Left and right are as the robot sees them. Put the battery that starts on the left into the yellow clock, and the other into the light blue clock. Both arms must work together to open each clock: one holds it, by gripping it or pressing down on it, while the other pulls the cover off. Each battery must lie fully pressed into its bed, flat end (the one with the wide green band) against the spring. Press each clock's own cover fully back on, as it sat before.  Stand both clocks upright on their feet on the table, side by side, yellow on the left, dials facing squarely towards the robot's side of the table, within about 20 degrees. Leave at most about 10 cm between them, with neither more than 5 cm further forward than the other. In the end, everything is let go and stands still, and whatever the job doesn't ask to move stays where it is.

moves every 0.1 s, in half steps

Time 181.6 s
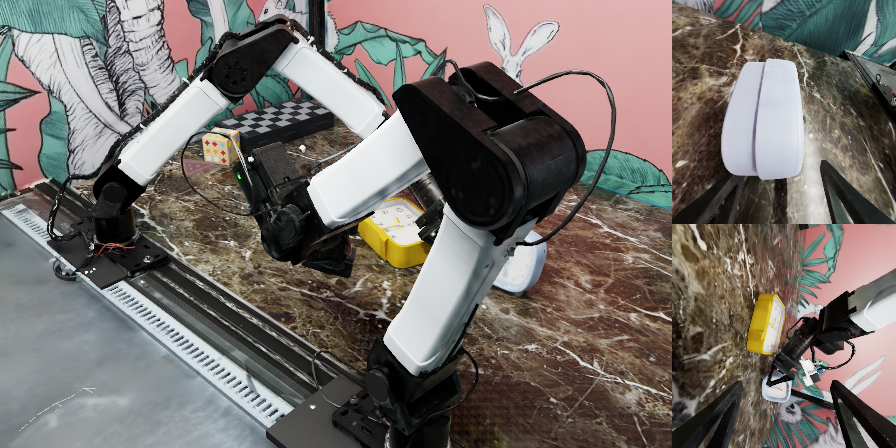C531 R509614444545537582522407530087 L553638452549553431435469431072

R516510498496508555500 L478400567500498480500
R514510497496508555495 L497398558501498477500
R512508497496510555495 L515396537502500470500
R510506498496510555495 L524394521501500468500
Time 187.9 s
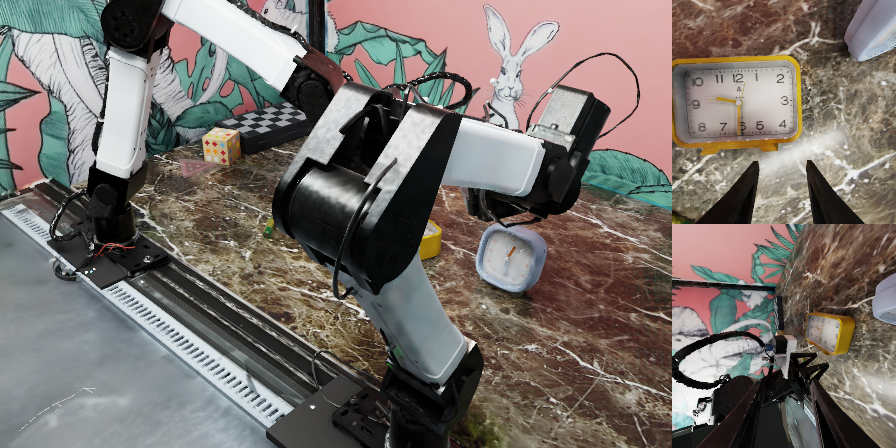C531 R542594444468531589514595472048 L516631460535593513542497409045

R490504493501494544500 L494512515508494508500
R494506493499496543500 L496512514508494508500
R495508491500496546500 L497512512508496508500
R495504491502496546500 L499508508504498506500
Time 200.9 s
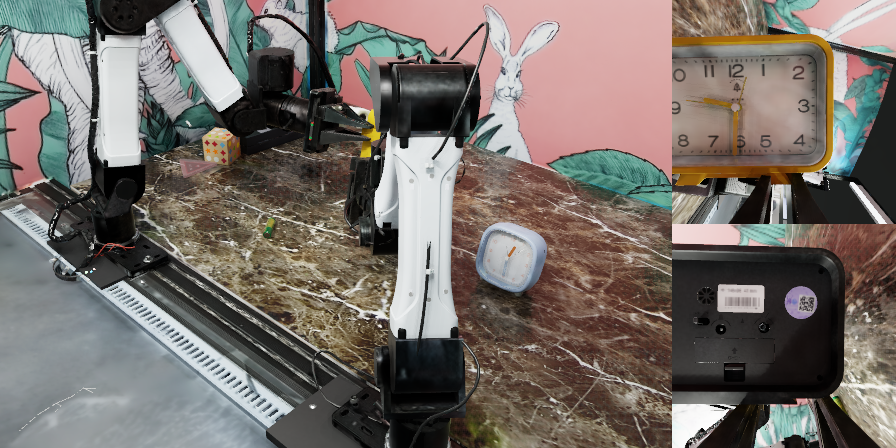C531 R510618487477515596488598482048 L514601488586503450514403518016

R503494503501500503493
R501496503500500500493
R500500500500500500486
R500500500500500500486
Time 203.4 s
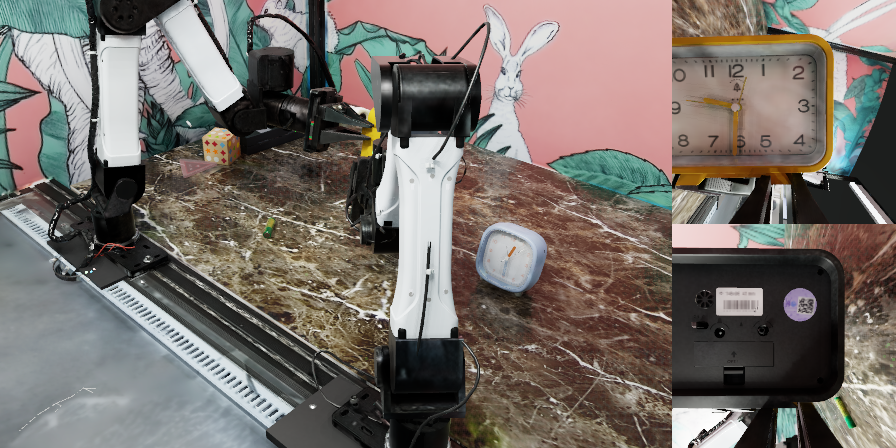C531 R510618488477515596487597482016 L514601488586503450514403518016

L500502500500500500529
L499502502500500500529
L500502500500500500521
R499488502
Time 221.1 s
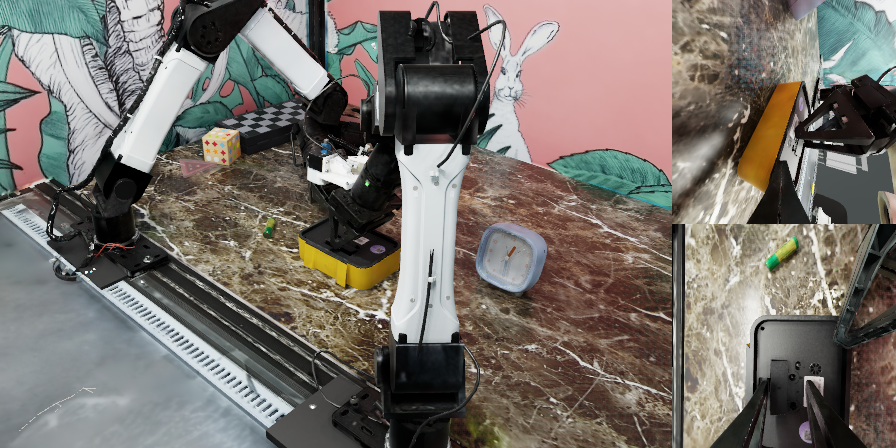C531 R503635460462590521566510574036 L503634477528543414501410456000

R503524477481506503495 L486526503508504508500
R503524477481506503493 L486526503508504508500
R503524477480504502495 L486526503508504508500
R505524478482504501500 L486526503508504508500
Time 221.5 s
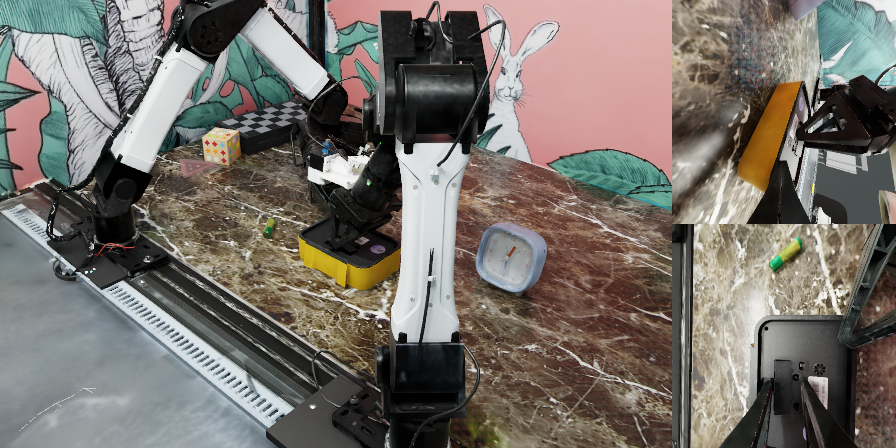C531 R502635460460590519566514574029 L503634477528543414501410456000

R506524481483504499500 L486526503508504508500
R506524481486504498500 L486526503508504508500
R506524481486504498500 L486526503508504508500
R506524481486504496508 L486526503508504508500
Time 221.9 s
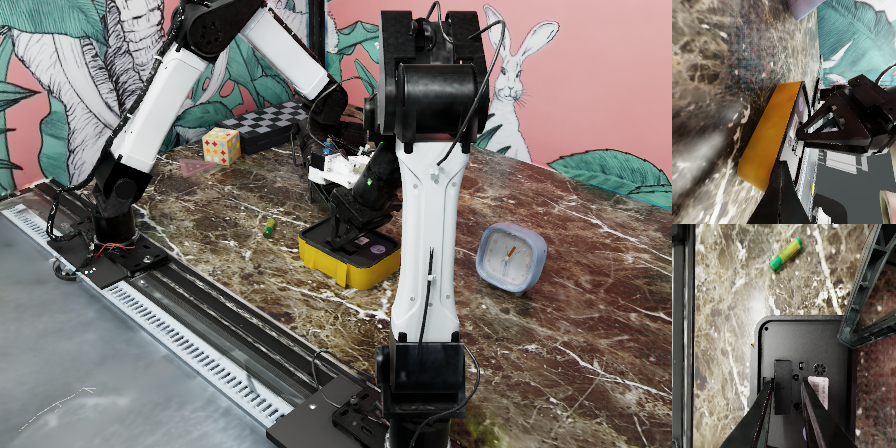C531 R502634460459589518566516574030 L503634477528543414501410456000

R506524481486504496508 L486526503508504508500
R508524482486504496505 L486526503508504508500
R511526485488504493500 L486526503508504508500
R511526485490504493500 L486526503508504508500
R511526485488504493500 L486526503508504508500
R507516488489504495500 L486526503508504508500
R506508492491504496500 L486526503508504508500
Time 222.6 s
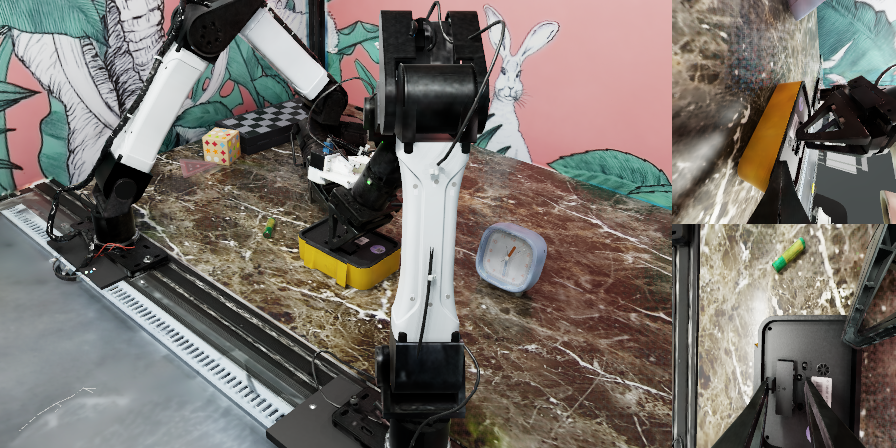C531 R502634459458589517566517574035 L503634477528543414501410456000

R503500497493504497500 L486526503508504508500
R502492501494504498500 L486526503508504508500
R502484505 L486526503508504508500
R501476509498504499500 L486526503508504508500
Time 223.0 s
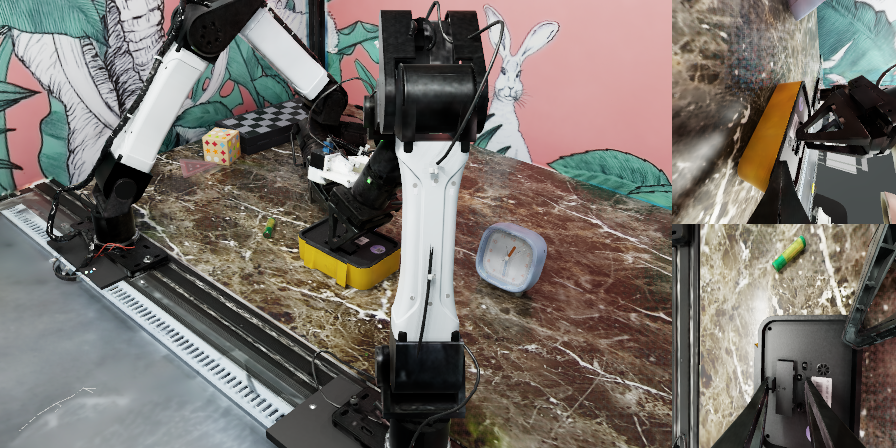C531 R502634459458589515566519573035 L503634477528543414501410456000

R502476505508504492500 L486526503508504508500
R501476503518506488500 L486526503508504508500
R502478501525506482500 L486526503508504508500
R500476500528506480500 L486526503508504508500
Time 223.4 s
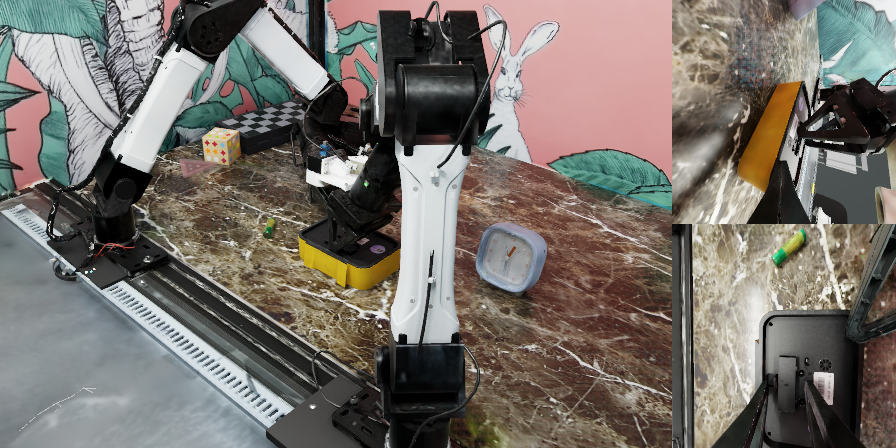C531 R502635458463591520567511574036 L503634477528543414501410456000

R499474506530506480500 L486526503508504508500
R498472510531504483500 L486526503508504508500
R494470508533504484500 L486526503508504508500
R492468508534504486500 L486526503508504508500
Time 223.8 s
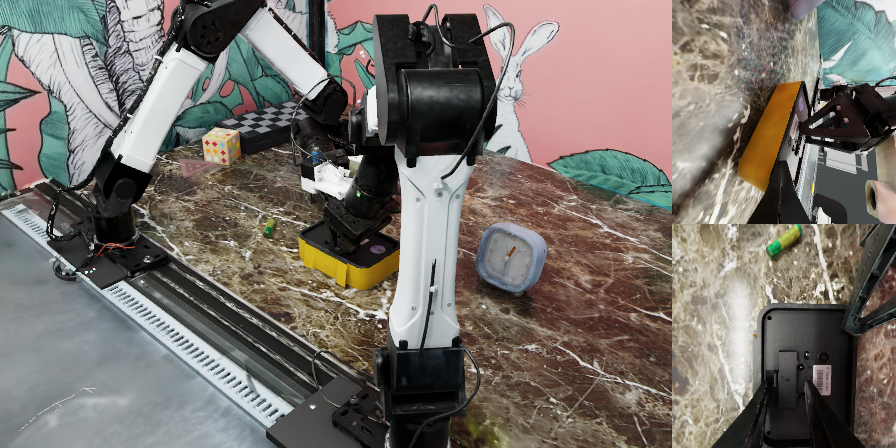C531 R503635457474591531567494574036 L503634477528543414501410456000

R491472507526502490500 L486526503508504508500
R490476509517502496500 L486526503508504508500
R490480509510502502495 L486526503508504508500
R491484507509502504495 L486526503508504508500
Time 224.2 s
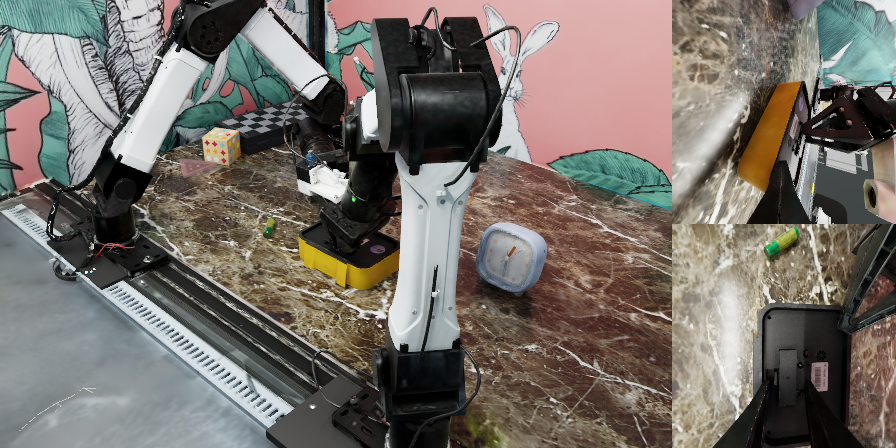C531 R503635457477591536567488573033 L503634477528543414501410456000

R491484505507502503500 L486526503508504508500
R491484507507502503500 L486526503508504508500
R491484507507502503500 L486526503508504508500
R491484507507502503500 L486526503508504508500
R491484507507502503500 L486526503508504508500
R491484507507502503500 L486526503508504508500
R491484507507502503500 L486526503508504508500
R491484507507502503500 L486528503508504508500
R491484507507502503500 L486526503508504508500
R491484507507502503500 L486526503508504508500
R491484507507500503500 L486526503508504508500
R491484507507500503500 L486526503508504508500
R491484507507502503500 L486526503508504508500
R490488509506500502500 L486526503508504508500
R486494512502500501500 L486526503508504508500
R486502507499500502500 L486526503508504508500
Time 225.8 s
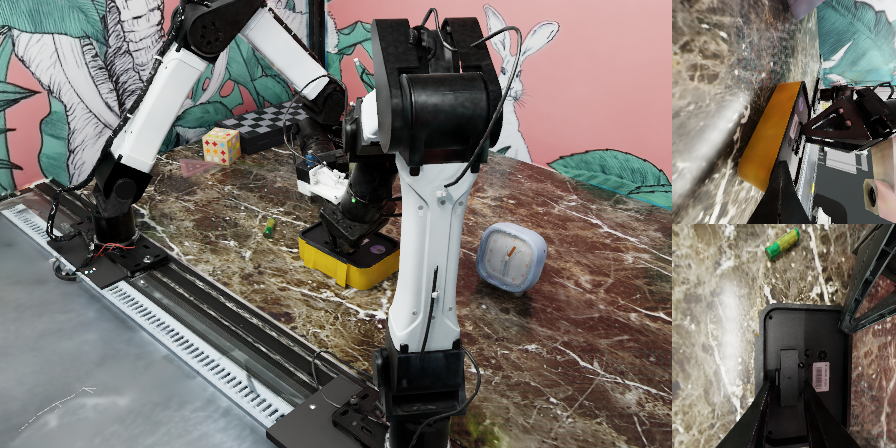C531 R503635457477590536567488573031 L503634477528543414501410456000

R488508503497500501500 L486526503508504508500
R488510502 L486526503508504508500
R489514500496500500500 L486526503508504508500
R490520498494500499500 L486526503508504508500
R490526493491500501500 L486526503508504508500
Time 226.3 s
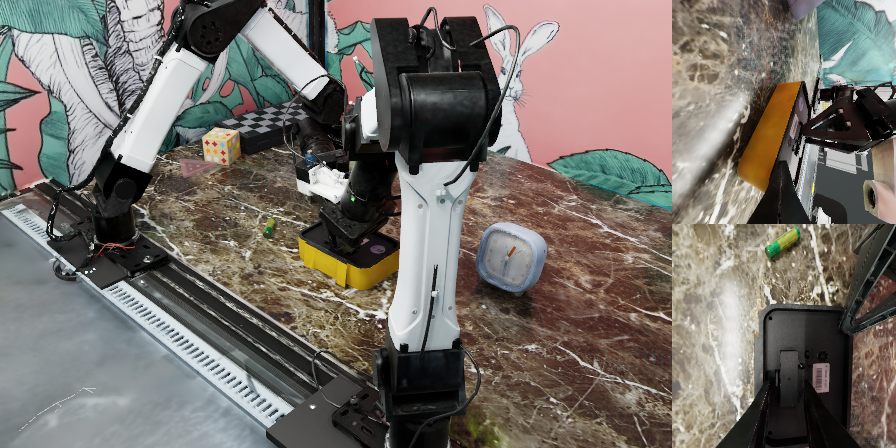C531 R503635457477591535567489573031 L503634477528543414501410456000

R490524493492500499500 L486526503508504508500
R492524494494500499500 L486526503508504508500
R492524494494500499500 L486526503508504508500
R492524494494500499500 L486526503508504508500
R490524493494500499500 L486526503508504508500
R490524493494500499500 L486526503508504508500
R491522496 L486526503508504508500
R490520498497500501500 L486526503508504508500
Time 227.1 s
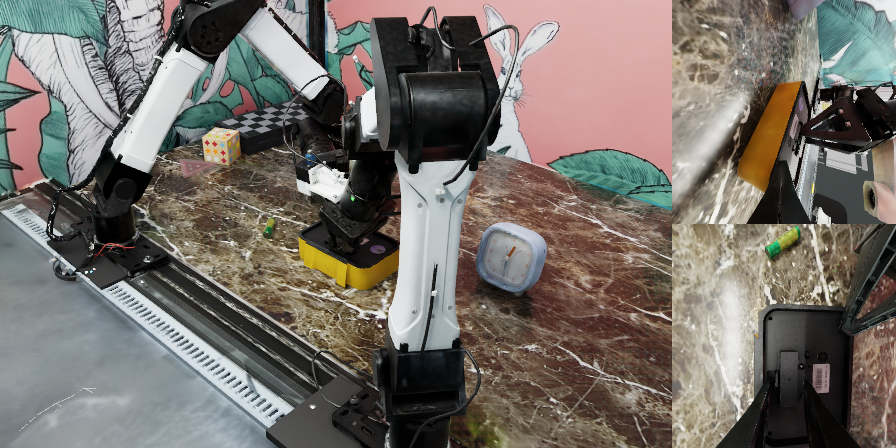C531 R503635457477591534567489573031 L503634477528543414501410456000

R490520498497500501495 L486526503508504508500
R490520498497500501495 L486526503508504508500
R492520499498500499495 L486526503508504508500
R494520499498502499495 L486526503508504508500
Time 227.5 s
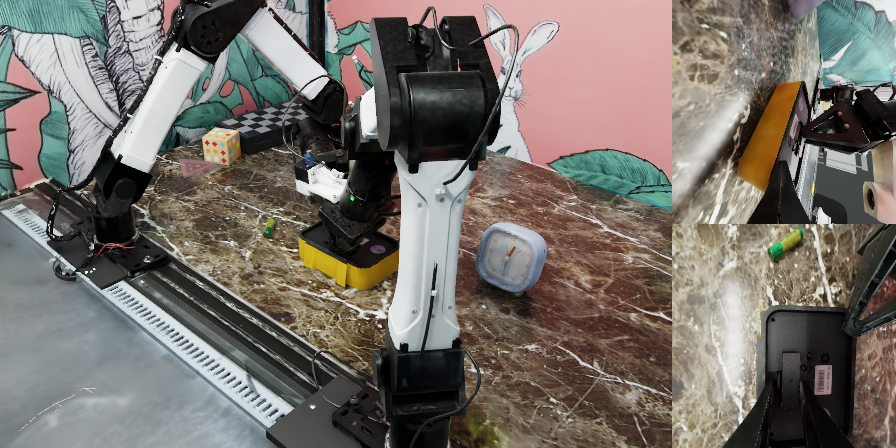C531 R502635457476591534567490574025 L503634477528543414501410456000

R494518499498502499495 L486526503508504508500
R494518499498502499495 L486526503508504508500
R494518498496500498495 L486526503508504508500
R494518498496500498495 L486526503508504508500
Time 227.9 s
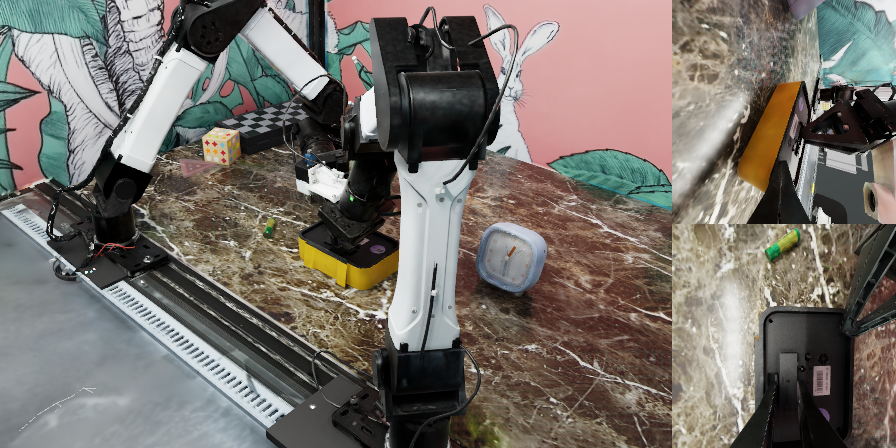C531 R502635457477591535568490573019 L503634477528543414501410456000

R493518495496500498495 L486526503508504508500
R493518495496500498495 L486526503508504508500
R493518495496500498495 L486526503508504508500
R493518495496500498509 L486526503508504508500
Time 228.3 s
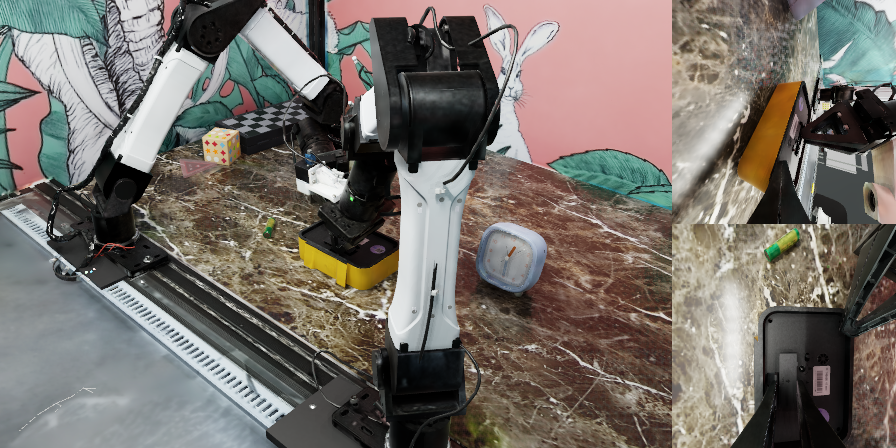C531 R502635457477591535568489573019 L503634477528543414501410456000

R493518495 L486526503508504508500
R493518495 L486526503508504508500
R493518495 L486526503508504508500
R493518495 L486526503508504508500
R493518495 L486526503508504508500
R493518495 L486526503508504508500
R493518495 L486526503508504508500
R493518495 L486526503508504508500
R493518495 L486526503508504508500
R493518495 L486526503508504508500
R493518495 L486526503508504508500
R493518495 L486526503508504508500
R495504496500500500500 L486526503508504508500
R499488497502500501500 L486526503508504508500
R499482497504500500500 L486526503508504508500
R498476499508500501500 L486526503508504508500
R497466501513500501500 L486526503508504508500
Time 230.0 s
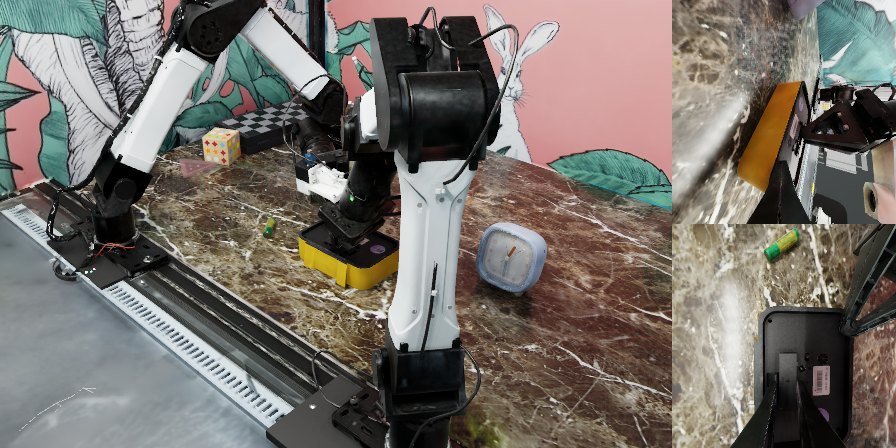C531 R503635457477591535568489573019 L503634477528543414501410456000

R497460501514500502500 L486526503508504508500
R497448503516500503500 L486526503508504508500
R496438505518500503500 L488526503508504508500
R496430505520500504500 L492514503505502504500
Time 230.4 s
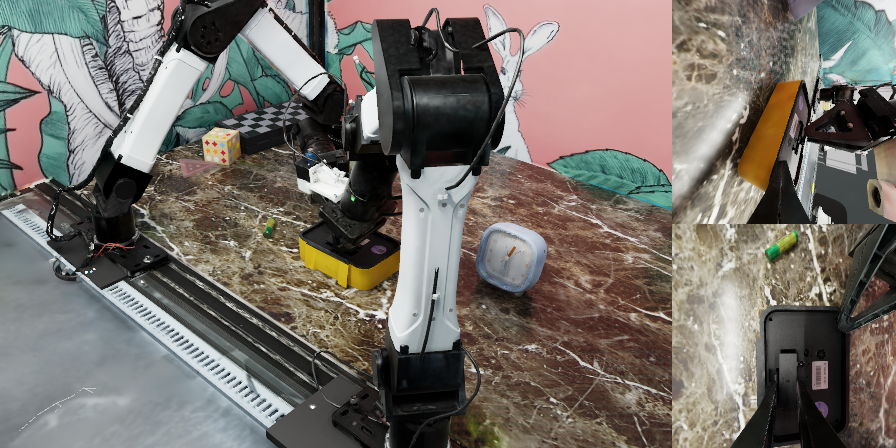C531 R503633455478590537568487572019 L503634477528543414501410456000

R496428509523500503500 L499502502500500500500
R494430515524500504500 L499494502501500498500
R491430520526498505500 L499488502504500495500
R504436500522498505500 L498476504505500493500
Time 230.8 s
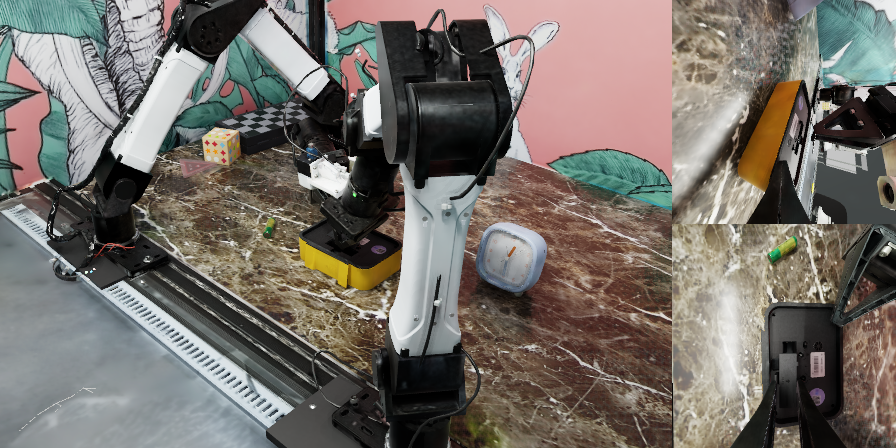C531 R504630454478590538568486572019 L503634477528543414501410456000

R517442475517498505500 L498464504507500490500
R528444455513498506500 L498452504508500486500
R532446451513498506500 L499442502510500482500
R528448449512496507500 L504436502508500482500
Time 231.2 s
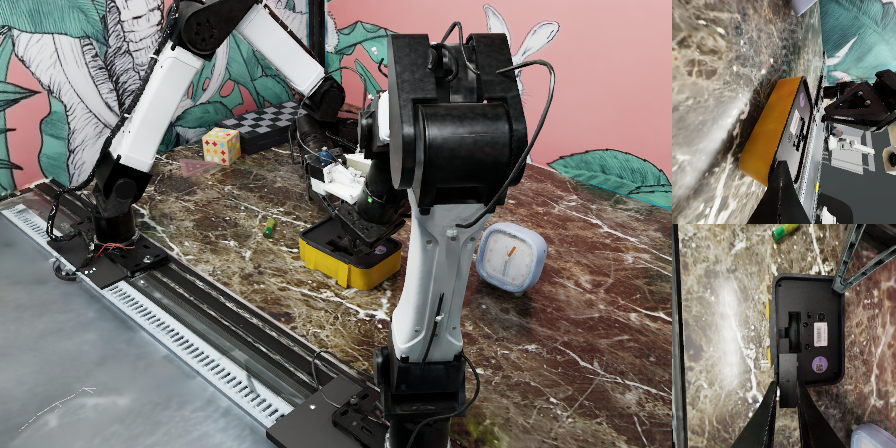C531 R510628444480590538569486571019 L502633477527547416499413451000

R526454446510494507500 L506432501504498480500
R524456443509492508500 L497436501508510477514
R524456443508492508500 L486440503513522475507
R525458441508492508500 L476442501518532473500
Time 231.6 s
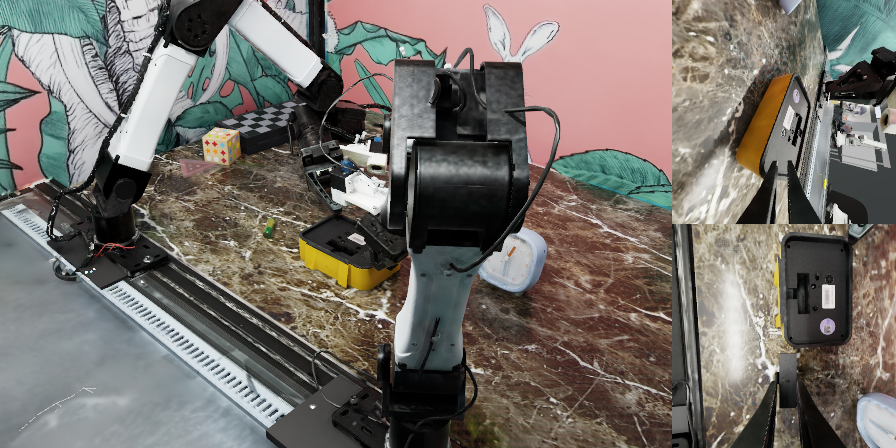C531 R517626433480592535570488571019 L500631478525551417491416446007

R523460440508490506500 L473440502520536469500
R522464438508490506500 L467448501522538470506
R521466435508490506500 L465450500522540470506
R521466435507490505500 L467452501522542468508
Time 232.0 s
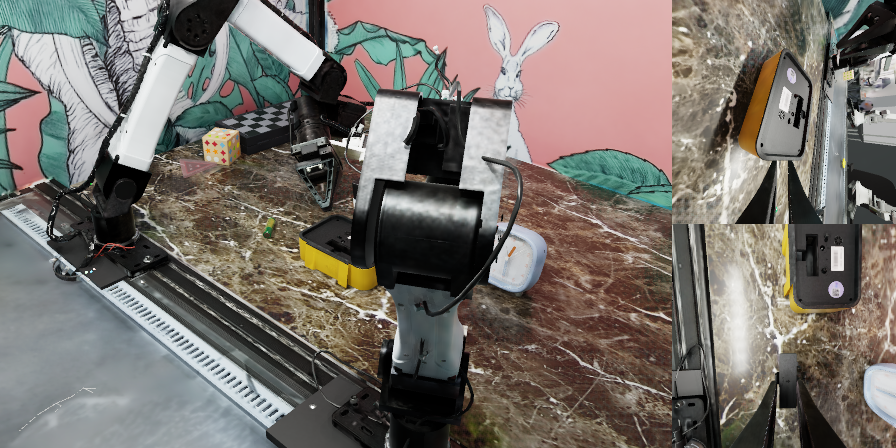C531 R524625421480593532571491570019 L495631479515558420472425440011

R521468435507488505500 L467454501523542466500
R508470460509488504500 L468458499523542466506
R494472484513486506500 L468462499523542466500
R483474504514486504500 L466468498522542468506
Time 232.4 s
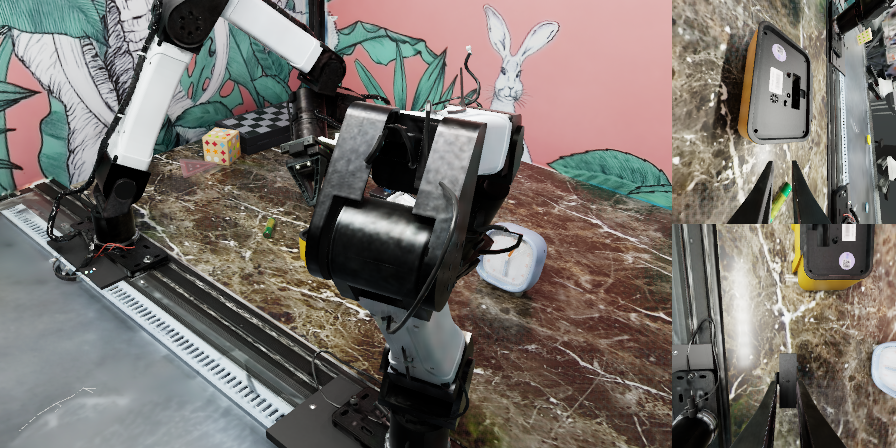C531 R528624414479593529569494572019 L491631480506568427451438439018

R486474512516490503500 L460472496521542472500
R489474515516494503500 L460474496521542472506
R490472518518496503500 L462474497521542472500
R493476517516498503500 L466476498523542471506
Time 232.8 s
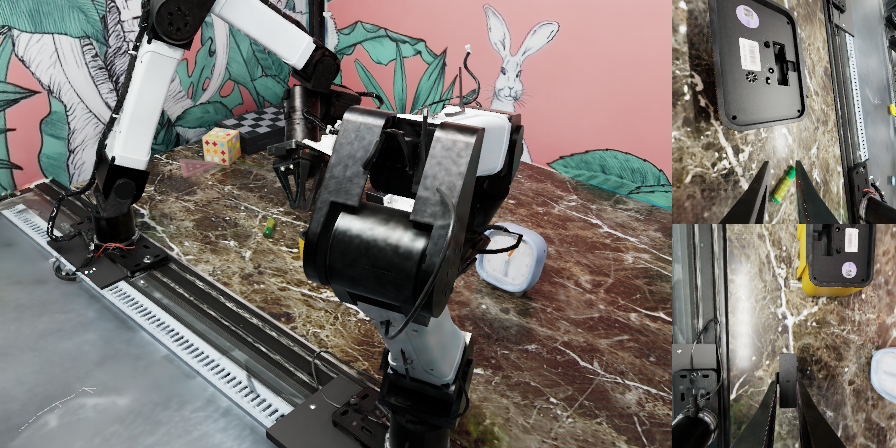C531 R526623414477592531567492573019 L485632481498576435433451444025

R496480514513498501500 L470478500523542471500
R500486511506500501500 L472480499522542468506
R502490510 L473482502522542468505
R505492509 L473484502522542468506
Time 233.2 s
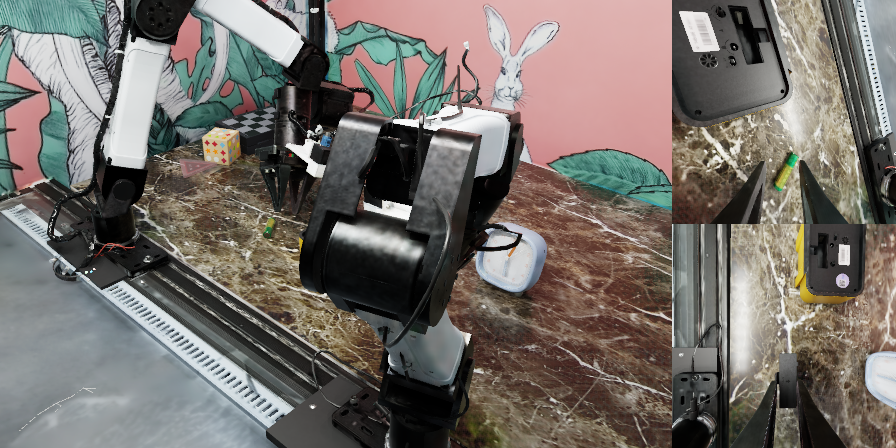C531 R526621415475591534567490574019 L479634481493584446418465455033

R506494507 L478486501522542468500
R503498503 L480490500522542468500
L484494502522542468500
L488496502522538470500
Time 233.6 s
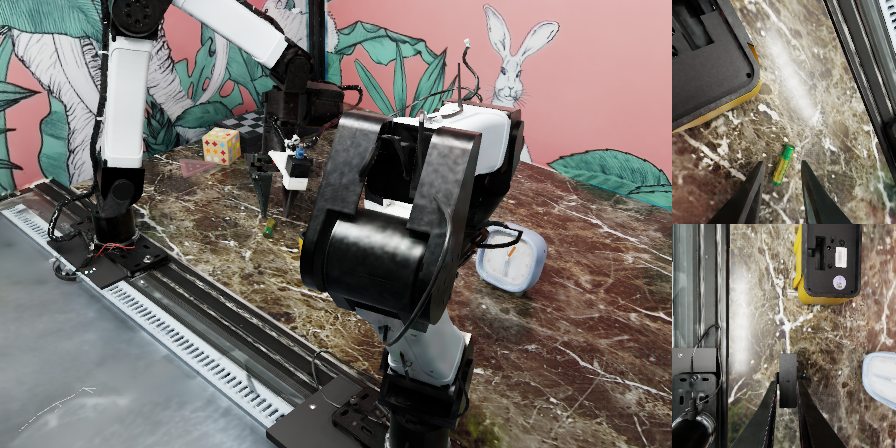C531 R526621415476591534567490574019 L474637482493591459407479469035

L495494502518534473500
L499492502516530474500
L500490500512528477500
L499490497512526477500
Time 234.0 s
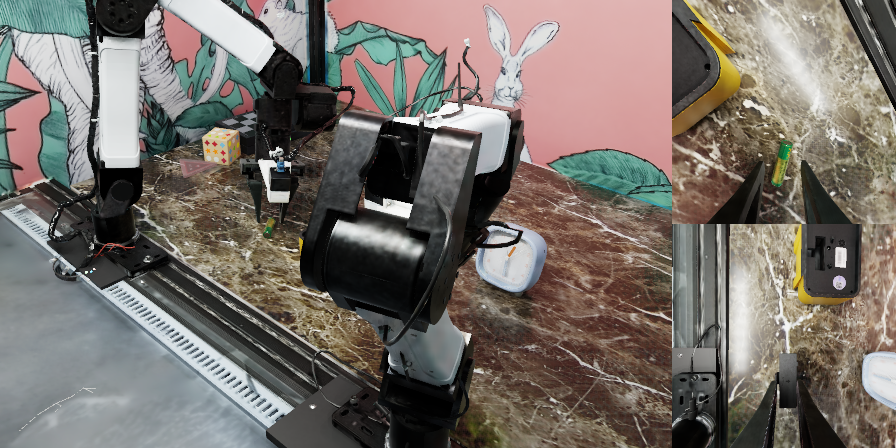C531 R526621415476591535567490574019 L472640483494595469402488482035

L499490497511524479500
L502488496509522480500
L506482496505516483500
L509478495499510487500
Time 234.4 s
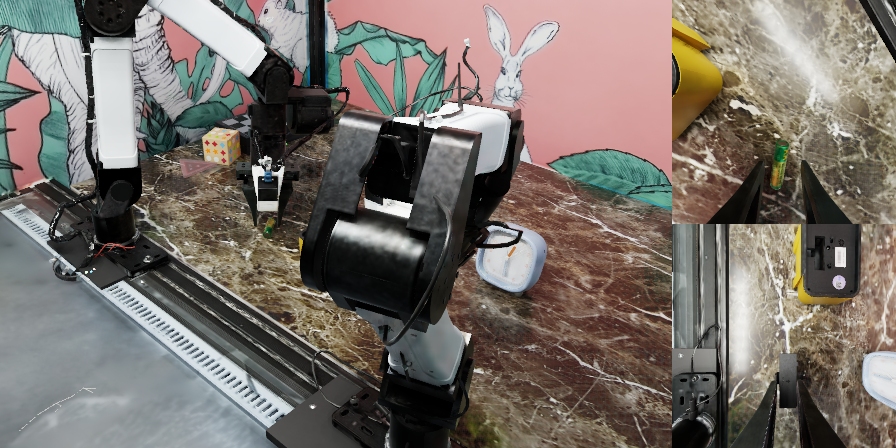C531 R526621415476591535567490573019 L471642484496597475401494491035

L508476492497504488500
L506476492496502489500
L505476489495502491500
L503474488495502491500
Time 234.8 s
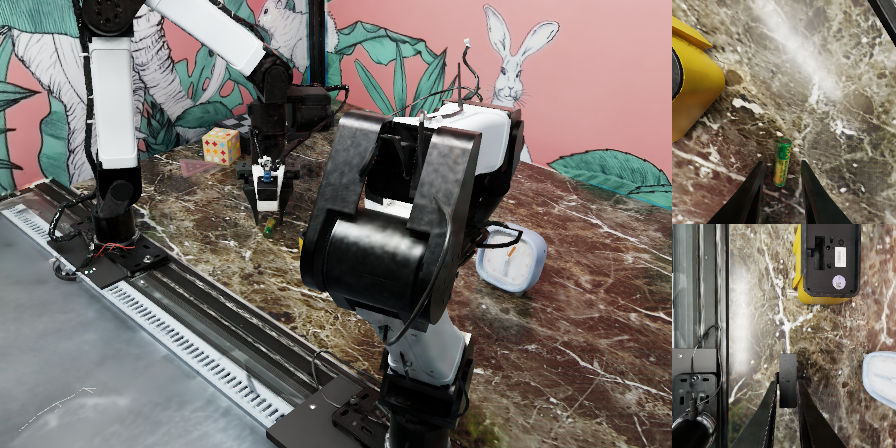C531 R526621415476591535567490573019 L472641484498597477400497493035

L503478488494502493500
L498486488493500497500
L497494488493500501500
L497496492
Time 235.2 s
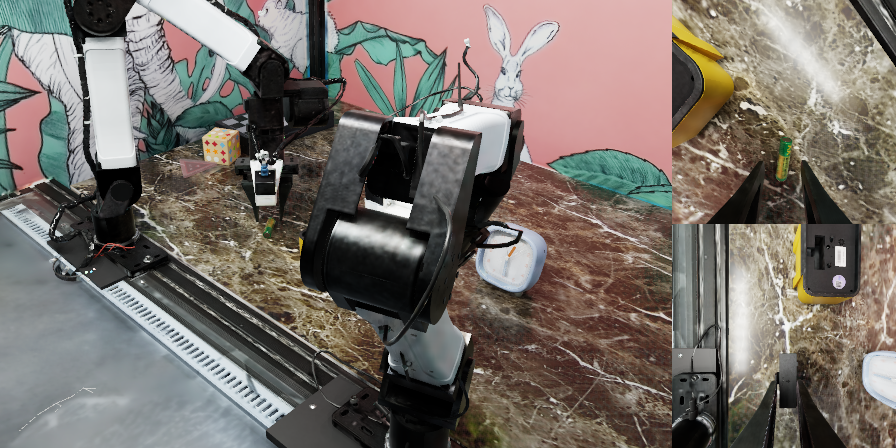C531 R526621415476591534567490573019 L472639483500597475400499493035

L500498496
hold
hold
L504500502
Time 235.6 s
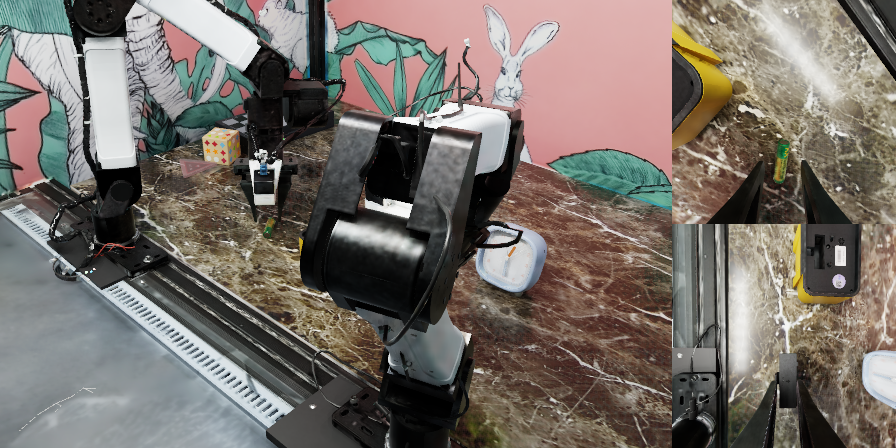C531 R526621415476591534567490573019 L471639483500597474400498493035

L504500502
L504500502
L504500502
L504500502
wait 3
L500510500
L500518500
L499524497
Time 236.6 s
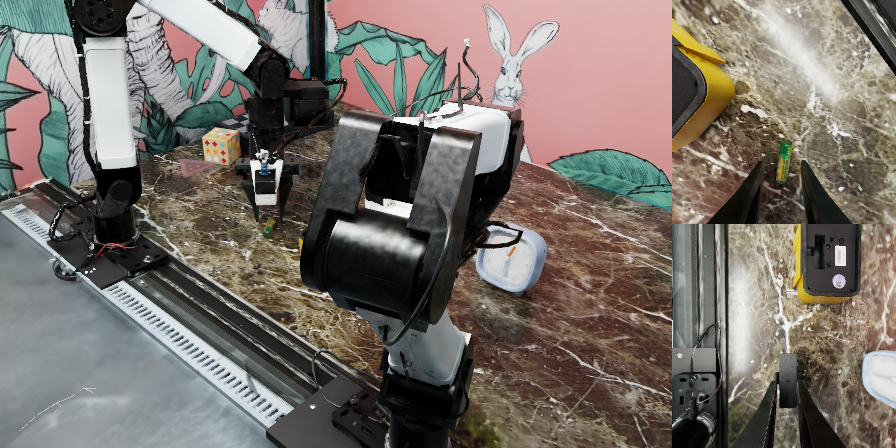C531 R526621415476591534567490573019 L472639483500597474400499494035

L496524498
L493526497
L493528497
L491530496
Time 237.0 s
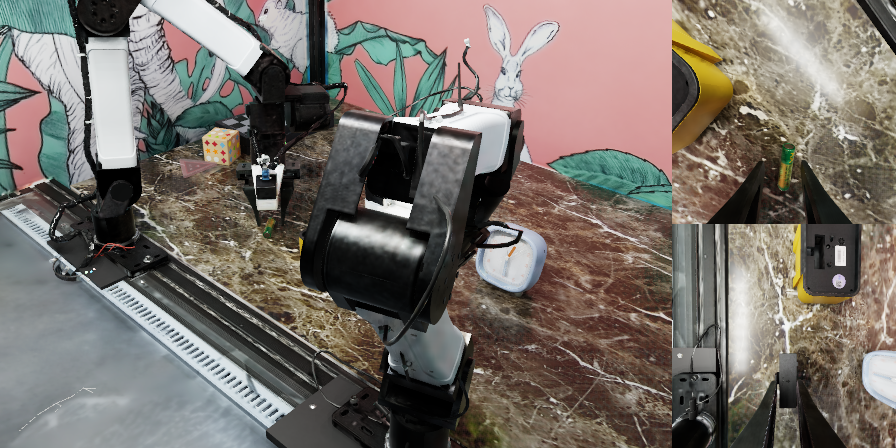C531 R526621415476591534567490573019 L473641482501597474400499494035

L492530494
L491526496
L493520497
L492514499
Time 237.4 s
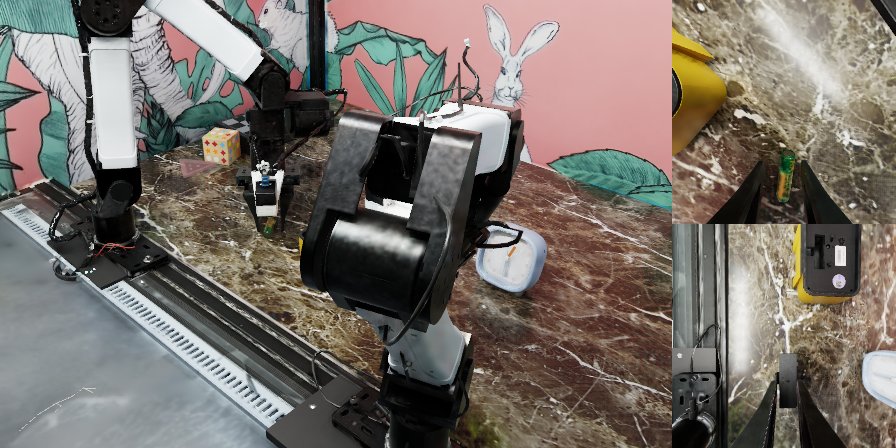C531 R526621415476591534567490573019 L472643482501597475400499494035

L492512499
L490512498
L490512498
L492510499
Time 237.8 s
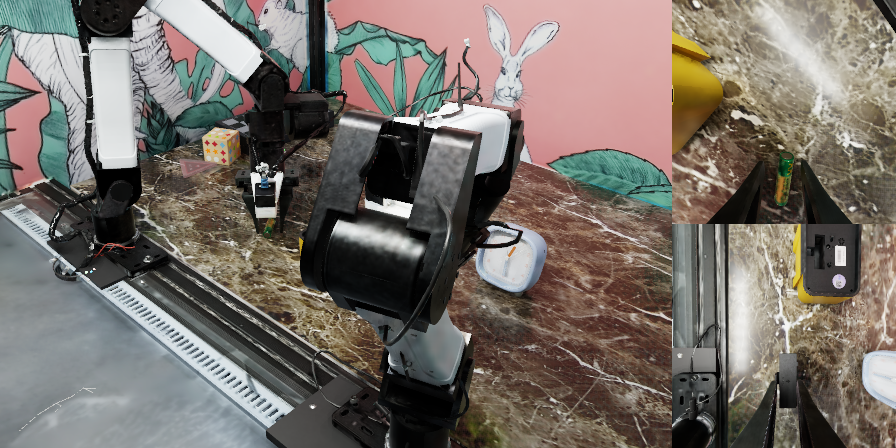C531 R526621415476591534567490573019 L472644482500597474400499494035

L496508500500498500495
L497504501500498500495
L500500500500498500494
L502498501500500500494
